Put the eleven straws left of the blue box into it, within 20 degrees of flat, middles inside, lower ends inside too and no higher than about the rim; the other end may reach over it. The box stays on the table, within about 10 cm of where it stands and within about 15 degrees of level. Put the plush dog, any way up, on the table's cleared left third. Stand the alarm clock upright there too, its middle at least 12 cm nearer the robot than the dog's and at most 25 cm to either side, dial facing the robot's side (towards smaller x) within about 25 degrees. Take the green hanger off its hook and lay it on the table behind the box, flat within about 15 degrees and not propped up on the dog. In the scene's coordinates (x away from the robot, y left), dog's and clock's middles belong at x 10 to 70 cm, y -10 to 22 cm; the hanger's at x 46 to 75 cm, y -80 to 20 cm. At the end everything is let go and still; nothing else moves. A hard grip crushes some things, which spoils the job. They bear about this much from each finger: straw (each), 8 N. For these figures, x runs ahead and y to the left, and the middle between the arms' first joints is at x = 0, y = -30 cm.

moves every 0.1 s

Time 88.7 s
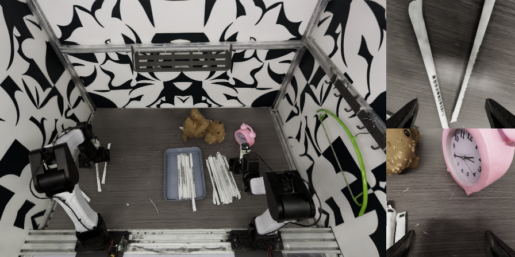C551 R556719376503559581600496499084 L381719367499600499596501528081

L500528504
L500522501
L500519499
L501516497
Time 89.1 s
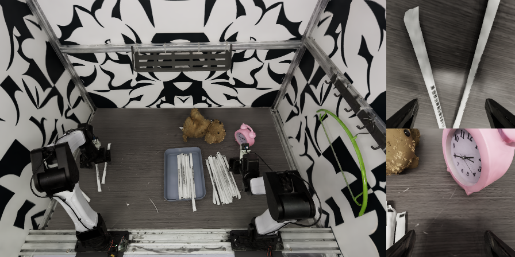C551 R556719376503559581600496499084 L380721369498600501596501527081

L501515496497501499500
L502515495497501498500
L502515495497501498500
L502513495497500498500
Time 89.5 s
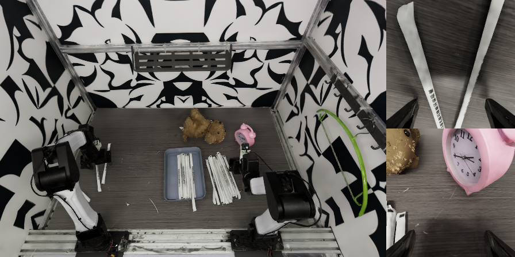C551 R556719376503559581600496499084 L381723368499600501596501526081

L501508497
L500503500
L500502500
L501502500
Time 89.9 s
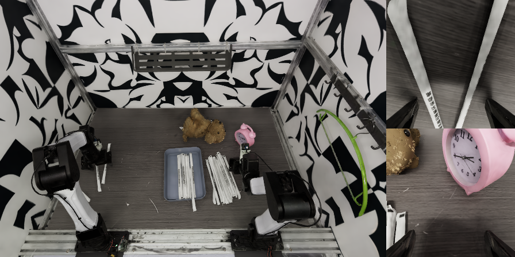C551 R556719376503559581600496499084 L381724368500600500597501526081

L501502500
hold
hold
L500503499499500500460
L500504499499500500460
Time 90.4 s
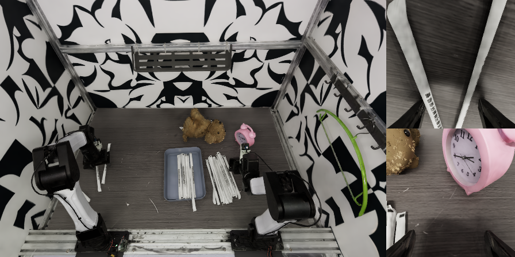C551 R556719376503559581600496499084 L381724368500600500597500526053

L500504498499500500460
L500504498499500500472
L501504497498500500481
L501504496498500500494
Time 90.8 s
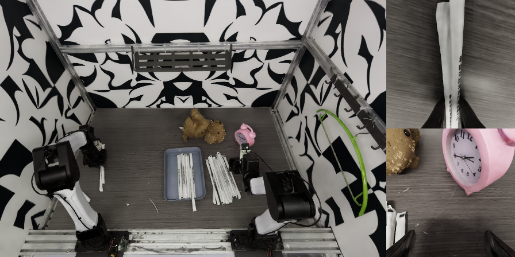C551 R556719376503559581600496499084 L381724369500600501597500526016

L501504496
L500504495
L500504496
L500504495
L501491496
L501477496
L508455494498501500500
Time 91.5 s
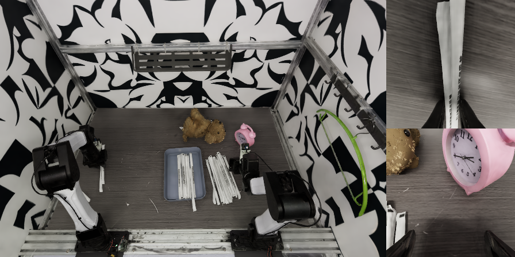C551 R556719376503559581600496499084 L381724368500600498597500526015

L514433496499503500500
L537435495501504501500
L559445489502505501500
L575466481501504501500
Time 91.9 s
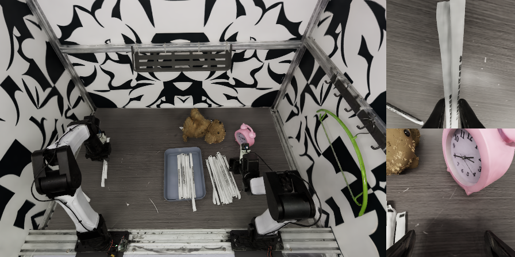C551 R556719376503559581600496499084 L394709368500600500598500518015

L577481477499502501500
L574488478499500501500
L571489482500498501500
L571487484502497501500
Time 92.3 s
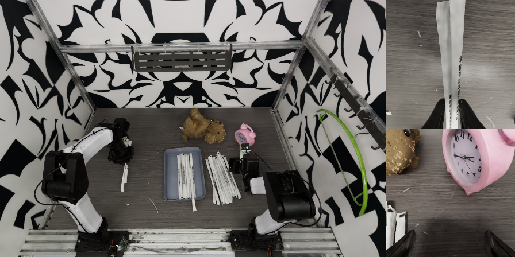C551 R556719376503559581600496499084 L420709362500600497600501509015

L571486484503497500500
L571486485503497500500
L572486487503497500500
L573487491503496500500
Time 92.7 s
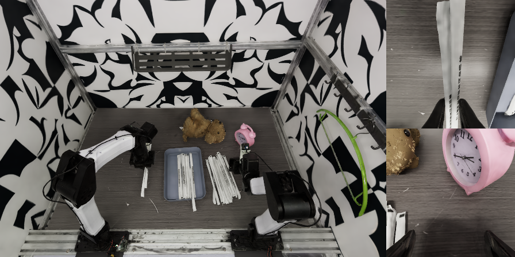C551 R556719376503559581600496499084 L442708357499600498600501504015

L573489491502495500500
L566491490501494500500
L560492490501493500500
L545500492501493501500
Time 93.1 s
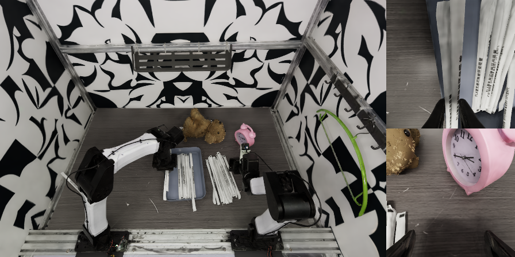C551 R556719376503559581600496499084 L468709353499600499600501502015

L533508494501493501500
L517517497501494501500
L511522502502495500500
L506520504503496499500
